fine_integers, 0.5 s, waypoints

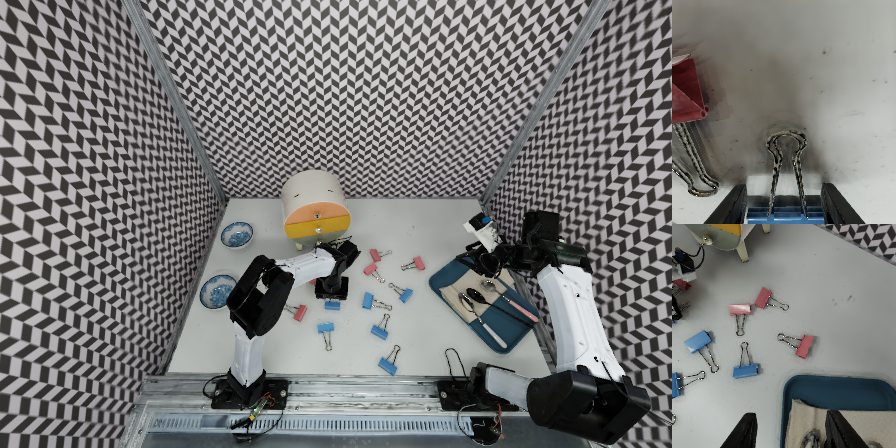R 298 -278 252, 53 47 -71, 64 -77 -2, 43. L 278 87 17, 0 0 -100, -8 -100 0, 45. Camera -103 64 880, 63 1 -78, 1 -100 -1
29828,-27808,25183,-25131,-9011,-10231,4338,27822,8680,1681,-31346,1308,21,4473

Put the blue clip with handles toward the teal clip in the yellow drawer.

29747,-27766,25292,-25112,-9025,-10271,4312,27609,8777,308,-31293,1432,100,500
